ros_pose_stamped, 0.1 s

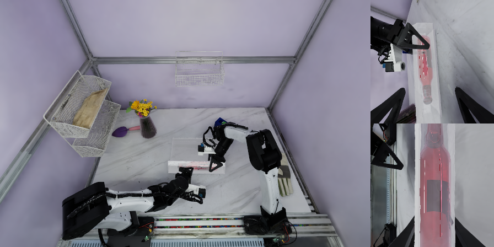R 270 -77 38, -49 46 -74, 83 0 -55, 51. L 193 36 85, 66 -52 -55, -60 9 -80, 93. Camera -128 65 882, 64 -1 -77, -1 -100 0
right_pose: {position: {x: 0.2700, y: -0.0769, z: 0.0384}, orientation: {x: -0.705, y: -0.610, z: 0.039, w: 0.358}}
right_gripper: {position: 0.0510}
left_pose: {position: {x: 0.1929, y: 0.0357, z: 0.0847}, orientation: {x: -0.499, y: 0.725, z: -0.453, w: 0.141}}
left_gripper: {position: 0.0928}

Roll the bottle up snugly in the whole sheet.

right_pose: {position: {x: 0.2447, y: -0.0761, z: 0.0638}, orientation: {x: -0.702, y: -0.565, z: 0.081, w: 0.426}}
right_gripper: {position: 0.0100}
left_pose: {position: {x: 0.2091, y: 0.0383, z: 0.0943}, orientation: {x: -0.517, y: 0.686, z: -0.478, w: 0.182}}
left_gripper: {position: 0.0931}
